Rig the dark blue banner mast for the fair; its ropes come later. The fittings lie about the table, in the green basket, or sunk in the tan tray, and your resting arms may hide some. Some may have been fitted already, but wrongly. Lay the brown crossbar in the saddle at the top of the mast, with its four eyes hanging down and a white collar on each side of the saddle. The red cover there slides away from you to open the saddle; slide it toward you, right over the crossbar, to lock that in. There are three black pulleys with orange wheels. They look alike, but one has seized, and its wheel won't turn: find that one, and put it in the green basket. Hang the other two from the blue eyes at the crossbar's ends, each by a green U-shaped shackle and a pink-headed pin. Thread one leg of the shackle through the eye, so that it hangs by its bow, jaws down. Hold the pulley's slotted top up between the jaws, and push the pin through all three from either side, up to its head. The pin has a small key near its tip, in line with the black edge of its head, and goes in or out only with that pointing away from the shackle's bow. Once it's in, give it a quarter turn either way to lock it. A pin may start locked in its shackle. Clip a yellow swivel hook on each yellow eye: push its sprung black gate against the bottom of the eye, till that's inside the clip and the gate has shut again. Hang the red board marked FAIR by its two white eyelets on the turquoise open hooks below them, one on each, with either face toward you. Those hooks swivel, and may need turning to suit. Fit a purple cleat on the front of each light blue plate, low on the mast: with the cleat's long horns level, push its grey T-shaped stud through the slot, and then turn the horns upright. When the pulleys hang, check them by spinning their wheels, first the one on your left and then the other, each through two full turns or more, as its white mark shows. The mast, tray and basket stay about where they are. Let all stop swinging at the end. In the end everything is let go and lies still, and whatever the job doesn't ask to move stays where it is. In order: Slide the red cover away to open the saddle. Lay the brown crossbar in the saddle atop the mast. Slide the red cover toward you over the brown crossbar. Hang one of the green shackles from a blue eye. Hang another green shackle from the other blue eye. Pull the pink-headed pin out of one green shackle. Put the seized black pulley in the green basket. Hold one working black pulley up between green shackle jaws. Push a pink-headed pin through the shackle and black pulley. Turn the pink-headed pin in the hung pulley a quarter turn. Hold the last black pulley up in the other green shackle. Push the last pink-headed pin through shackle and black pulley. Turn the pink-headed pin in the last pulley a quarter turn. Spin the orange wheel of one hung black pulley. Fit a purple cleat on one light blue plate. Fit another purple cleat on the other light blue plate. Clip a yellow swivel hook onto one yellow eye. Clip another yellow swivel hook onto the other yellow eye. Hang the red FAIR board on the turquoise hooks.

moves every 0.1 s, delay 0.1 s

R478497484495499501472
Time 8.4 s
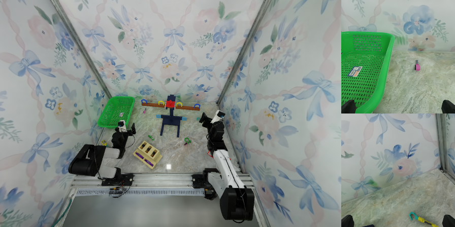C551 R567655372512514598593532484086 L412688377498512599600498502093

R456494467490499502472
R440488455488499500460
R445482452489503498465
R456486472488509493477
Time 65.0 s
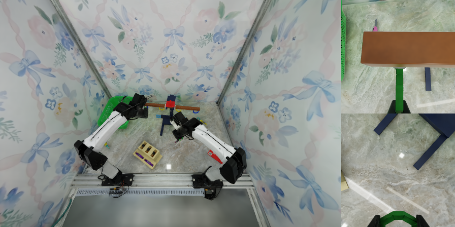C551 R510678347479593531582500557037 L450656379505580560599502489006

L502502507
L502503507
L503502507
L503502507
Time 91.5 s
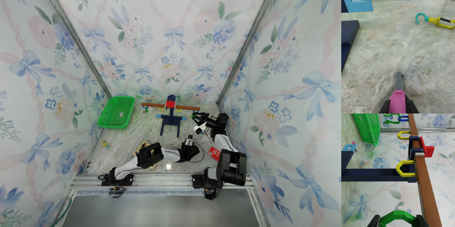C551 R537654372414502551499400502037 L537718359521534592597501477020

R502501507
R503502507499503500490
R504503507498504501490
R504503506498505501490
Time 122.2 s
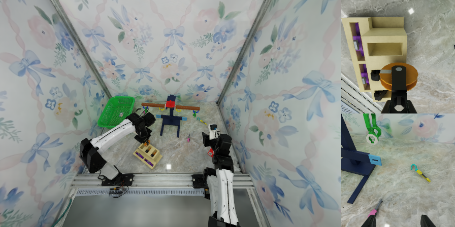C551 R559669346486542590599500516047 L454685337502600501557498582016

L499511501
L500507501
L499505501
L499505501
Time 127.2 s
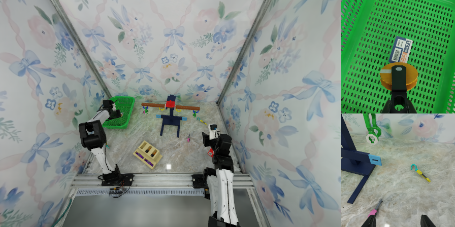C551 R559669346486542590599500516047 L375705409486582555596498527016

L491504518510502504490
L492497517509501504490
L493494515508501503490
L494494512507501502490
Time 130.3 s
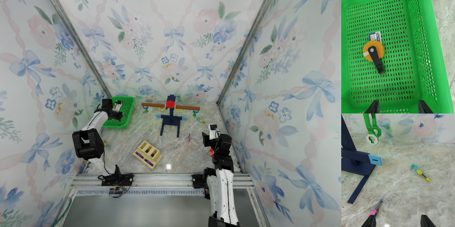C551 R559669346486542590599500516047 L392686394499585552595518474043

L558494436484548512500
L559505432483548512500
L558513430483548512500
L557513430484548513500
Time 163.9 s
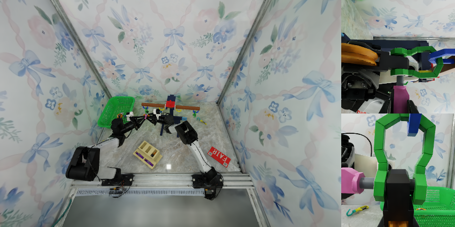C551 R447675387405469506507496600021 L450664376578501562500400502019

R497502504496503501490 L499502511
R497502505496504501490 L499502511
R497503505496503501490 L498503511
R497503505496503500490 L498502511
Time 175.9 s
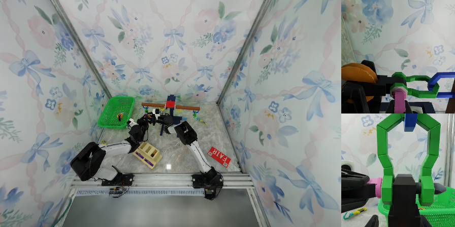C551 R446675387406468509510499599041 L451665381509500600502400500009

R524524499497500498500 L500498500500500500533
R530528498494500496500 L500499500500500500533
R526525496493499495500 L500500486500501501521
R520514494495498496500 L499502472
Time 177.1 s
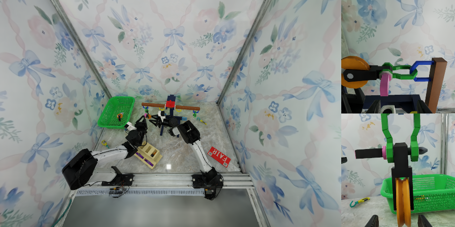C551 R456683386405473512511505599041 L449662372507497600499400497041

R501503501 L501512496497501504500
R501503501 L500507497498501503500
R500503501 L499503498
R500503501
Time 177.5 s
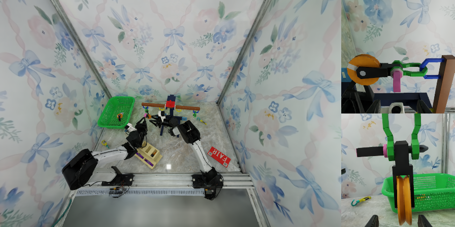C551 R457683386404473512511505599041 L449665371508500600502400500041

R500503501
R500503501
R500503500
R500502500
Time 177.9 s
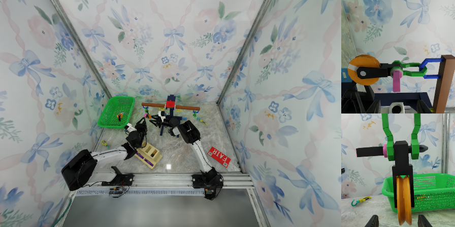C551 R457683386404473512511505599041 L449665371508500600502400500041

R500502500
R500502501
R500502501
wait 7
R504500483499499494500 L489501495498500515500
R509498465499498487500 L478502489496501530500
R512495452494499482500 L469503483494502542500
R510481448493500481500 L466506481493503549500
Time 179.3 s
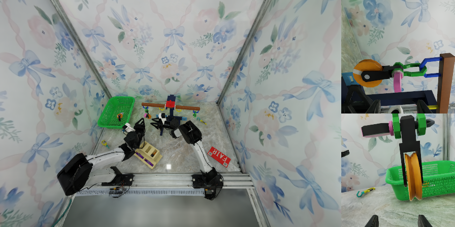C551 R461688379402487514512514598041 L444663368508501600520402500041

R506484450486503478500 L469516481489506554500
R501499450477505474500 L469524481486508557500
R499516452471508467500 L469527479484510558500
R501527454469510462500 L468527477483513558500
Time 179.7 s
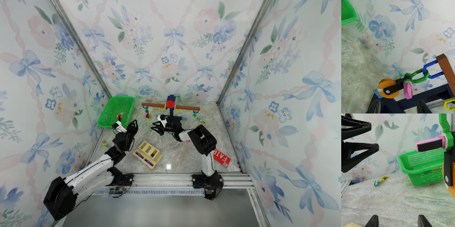C551 R462678360402513516519529594041 L429663361508513599568427505041

R506534454471510456500 L468525475483516556500
R509537452473510452500 L467520474483519555500
R512533452479508449500 L468516472485523552500
R516529451483506447500 L470514471486527549500
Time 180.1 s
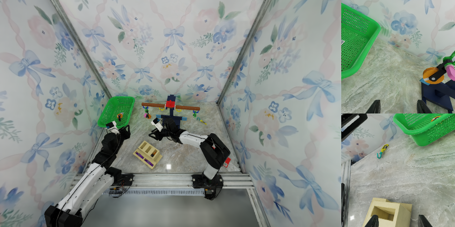C551 R460684348415550515538540584041 L415666354506528596593465505041

R521527449488503445500 L481513474488527538500
R525526449492501444500 L495510478490526529500
R527530451495499443500 L510504486495522517500
R531534453497498443500 L514497492499517509500
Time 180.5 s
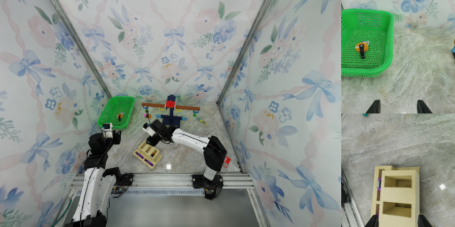C551 R459685333446584509552525581041 L406671348509543590600496492041

R533529464499499452500 L511493497501510504500
R532520474501499463500 L506490499502506502500
R528511487502500476500 L503488500503503501500
R519504494502500486500 L501488501503501501500
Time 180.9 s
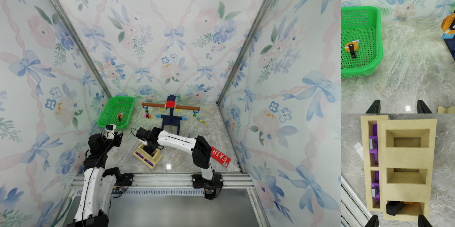C551 R465692323481598506556505583041 L409672347516544588598499482041

R511501498502500492500 L500489501
R504500498501500495500 L500493501
R500500498501499497500 L500497501
R499500498
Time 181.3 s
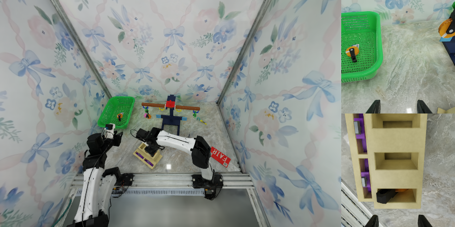C551 R468692323487599507557501582041 L409670347516542589598500482041

R499502498
R500502498
hold
hold
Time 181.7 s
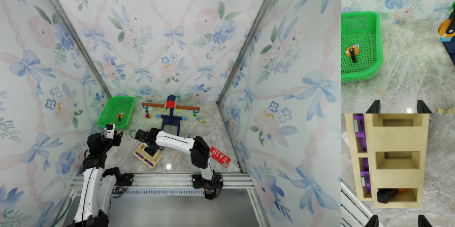C551 R468692323489599508556500583041 L410670347516542589598500482041

hold
hold
hold
R499509499500500501534
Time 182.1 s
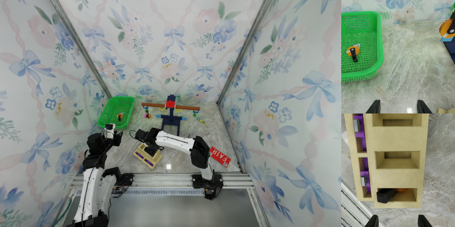C551 R468692323489599508556500583041 L409670347516542589598500483041

R498518499500500501534
R498525499500500500518
R499528499
R498524501
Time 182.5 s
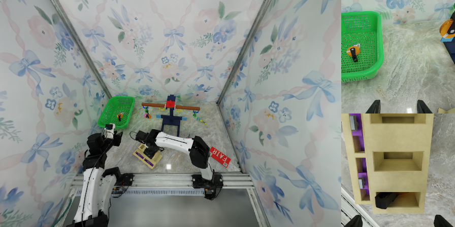C551 R468697322489599508556500583075 L409670347515542589599500483041

R498522501
R498515501
R499510501
R500507500
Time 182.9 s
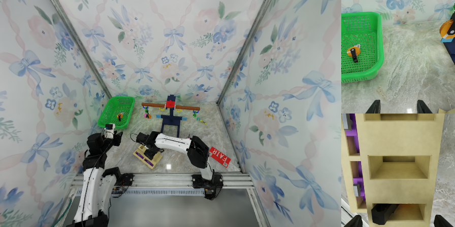C551 R467701323489599508556500583075 L409669347515542589599500483041

R501507500
R502507499
R503507499
R502505499
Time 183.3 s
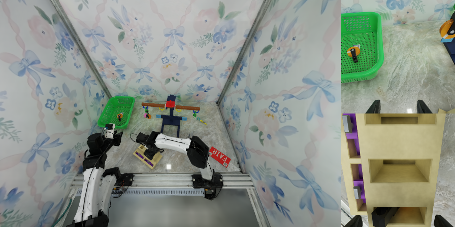C551 R467702323489599508556500583075 L409669347515542589599500483041

R501502500
hold
R500500500500500501460
R500500500500500500460
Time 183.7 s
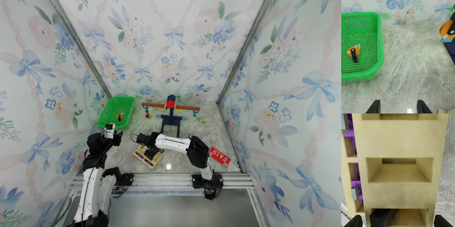C551 R467703323489599508556500583047 L409669347515542589599500483041

R500499500500500500466
R500498500500500501487
R500498500500500500493
hold
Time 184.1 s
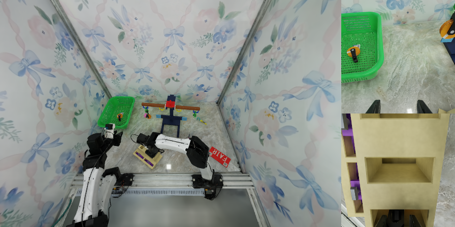C551 R467703323489599508556500583024 L409669347515542589599500483041

hold
hold
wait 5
R499498501
R499498501
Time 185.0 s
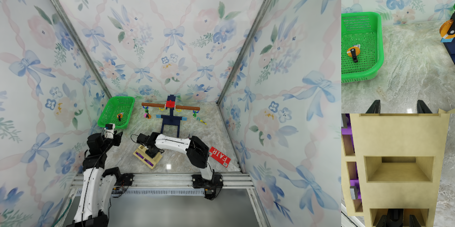C551 R468703322489599508556500583024 L409669347515542589599500483041

R499499501
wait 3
R499503500
R499506500
R499506500
R499506500
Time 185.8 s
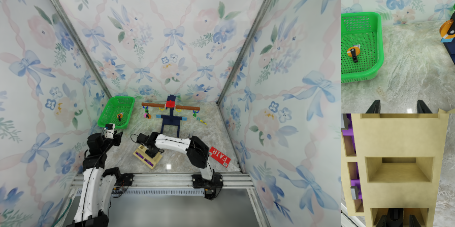C551 R467703323489599508556500583024 L409669347515542589599500483041

R500506500
R501506500
R502506500
R502506499
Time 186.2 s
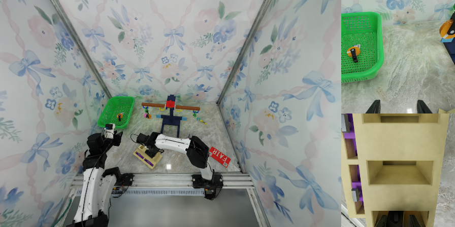C551 R467703323488599508556500583024 L409669347515542589599500483041

R502504499
R501502500
hold
R500501500500500500482
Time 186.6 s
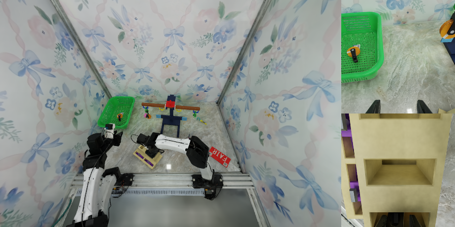C551 R467704323488599508556500583024 L409669347515542589599500483041

R500501500500500500482
R500501500500500500491
R500501500500500500491
R501501500500500500491
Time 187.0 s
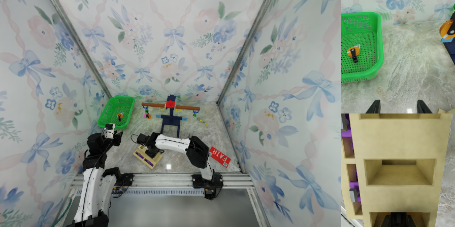C551 R467704323488599508556500583016 L409669347515542589599500483041

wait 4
R502499500
R504496501499501499490
R504496501
R504493500
R504490499
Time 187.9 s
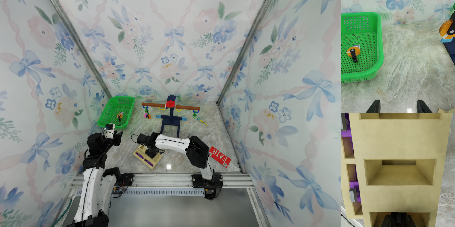C551 R467704323488599508556500583016 L409669347516542589598500483041

R504488499
R504485499
R503482499
R503480500
R504482499
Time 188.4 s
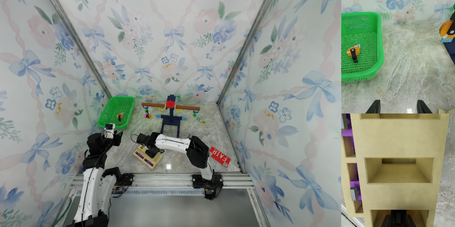C551 R467702323489599508556500583016 L409669347516542589598500483041

R504482499
R503481499
R503478499
R503477499
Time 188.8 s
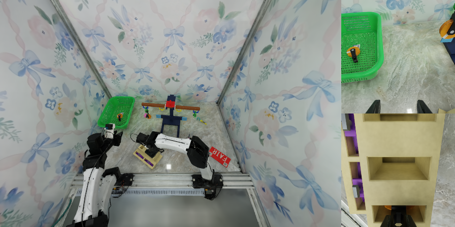C551 R467700323489599508556500583016 L409669347516542589598500483041

R504477499
R504477499
R504480499
R504480499
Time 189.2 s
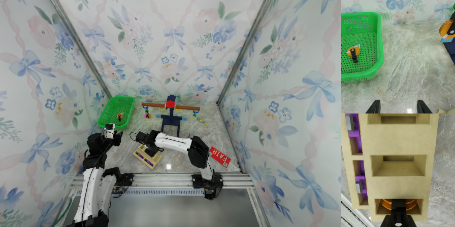C551 R467698323489599508556500583016 L409669347516542589598500483041

R503479499
R503477499
R503479499
R504480499
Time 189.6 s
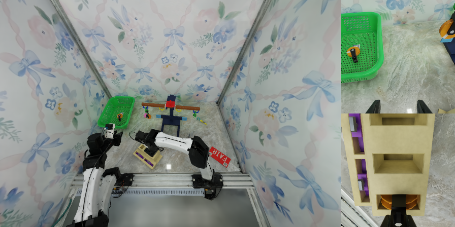C551 R467695323490599508556499583016 L409669347516542589598500483041

R503480499
R503478499
R503480499
R503481500
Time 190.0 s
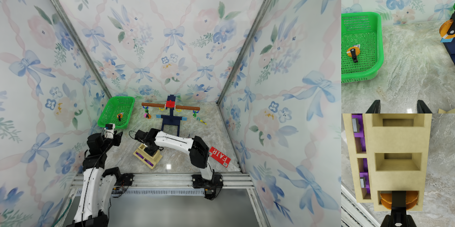C551 R467693323490599508556500583016 L409669347516542589598500483041

R503481500
R502479500
R502482499
R502482499
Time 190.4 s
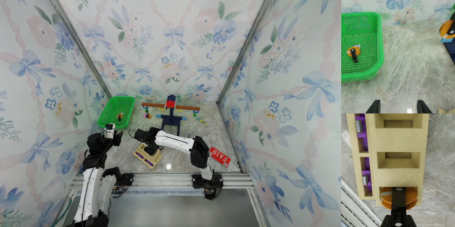C551 R467690323489599508556500583016 L409669347516542589598500483041

R502483500
R501481500
R501484500
R500485500
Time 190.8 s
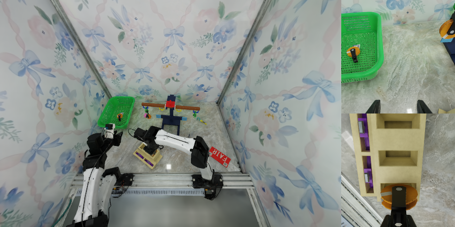C551 R467687323489599508556500583016 L409669347516542589598500483041

R501485501500500501490
R500483501
R500485501
R500487501
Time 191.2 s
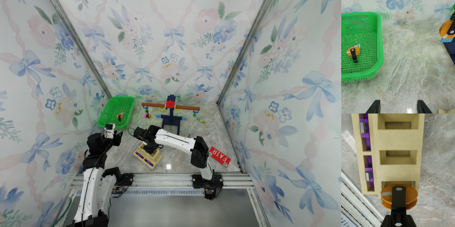C551 R467685323489599508556500583016 L409669347516542589598500483041

R501490501
R501490500
R500490500
R499492500
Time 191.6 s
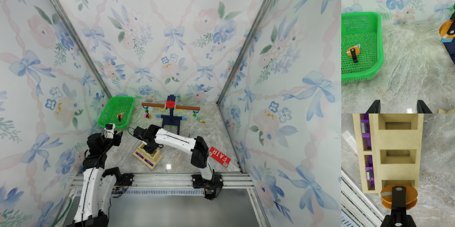C551 R467684323489599508556500583016 L409669347516542589598500483041

R500495500
R501498500
hold
hold
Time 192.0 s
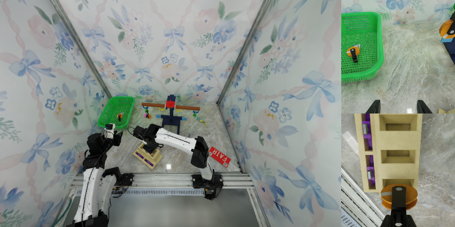C551 R468683323489599508556500583016 L409669347516542589598500483041

hold
R499498499
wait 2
R512492514497513505490 L525504498502513499500
R524485528494526509490 L550508496504526497500
R535479540492537513490 L570511494506536496500
R541472545492542516490 L575507495508539495500
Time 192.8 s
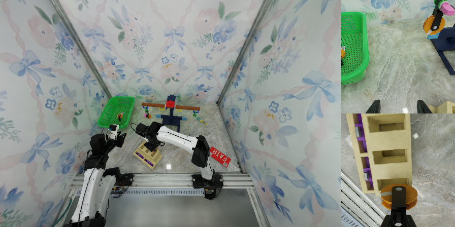C551 R475681332485599506574507566016 L425675345540541582591497458041

R537471540492541517490 L576502496511539494500
R532473535492539517490 L575499497512539494500
R521482525493530514490 L575498497513539493500
R514488516494522511490 L575495498514539492500
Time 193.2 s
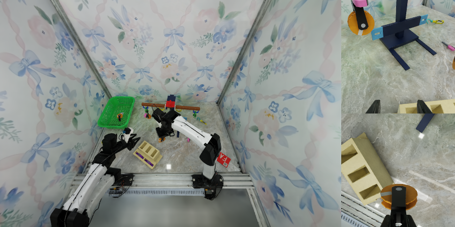C551 R487673345475596508592521533016 L449681343573536558564493424041

R505493506496512508490 L572492498515538491500
R500495500498506506490 L569489497516537490500
R498495497499503504490 L553484498516529490500
R499496497500502503490 L540476500516522490500
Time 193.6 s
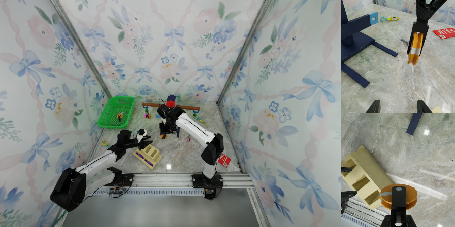C551 R488673346472596507593525526016 L468688340590531530534490406041

R499495498501502503490 L523469504515512491500
R500495498501501503490 L513473505512507494500
R499496498501501503490 L506481504509503496500
R499497499 L504487504506502497500
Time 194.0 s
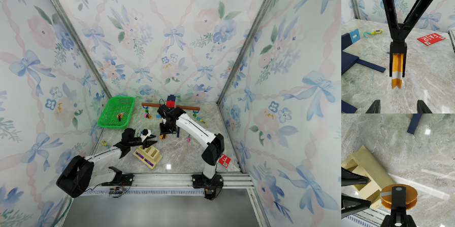C551 R488672346471595507593527524016 L472683341594524525527496404041

L503489504505502498500
L503492503503501499500
L502493503
L501496503
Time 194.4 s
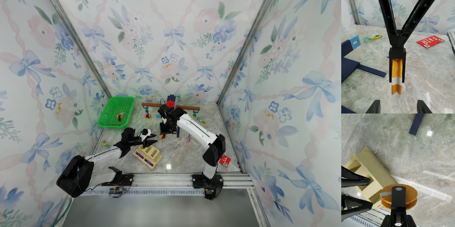C551 R487671346469595508593528524016 L473681341594521525526499403041

L500499502
hold
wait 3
L509503503500500500500
L517505505
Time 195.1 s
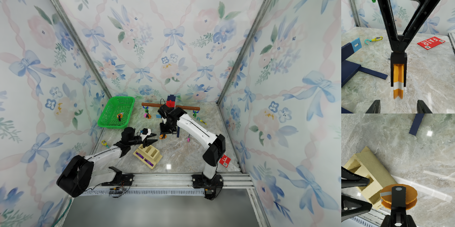C551 R487672346469595508593528524016 L473680342595521525525500403041

L523505507501500500500
L523502510
L522498512503497499500
L521498512502496498500
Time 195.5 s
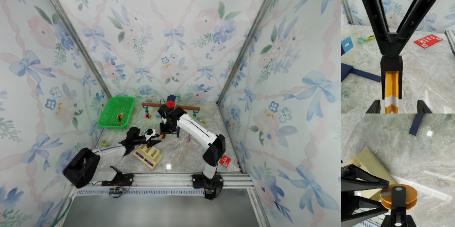C551 R487672346469595508593528524016 L481684342595523521522500402041

L517498511502496498500
L512498510501496498500
L506497508501496499500
L503496507501496499500
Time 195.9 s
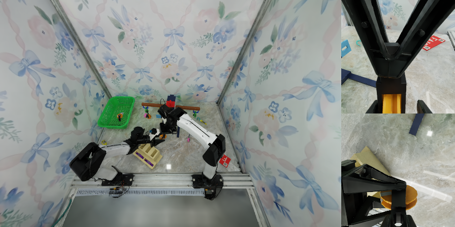C551 R487672346469595508593528524016 L486684344595522522522500402041

L501497505501497499500
L500498504
L500498503
L500499503
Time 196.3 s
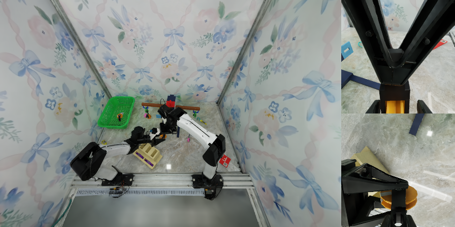C551 R487672346469595508593528524016 L486684345595522523523501403041

L500499503
hold
hold
hold
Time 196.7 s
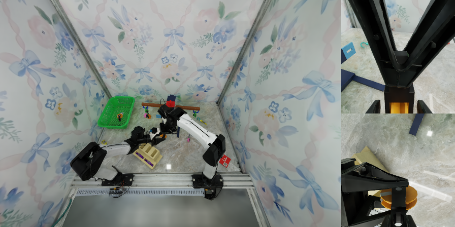C551 R487672346469595508593528524016 L486683346595521525525501403041

L500500499500500500470
L500501499500500500470
L500501499500500500483
L500501499500500500491
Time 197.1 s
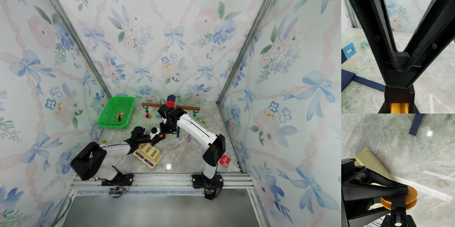C551 R487672346470595508593528524016 L487683345595521525525501403021

L499501499500500500491
L499501499500500500491
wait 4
R500500500500500500516
R500500500500500500516
R500500500500500500513
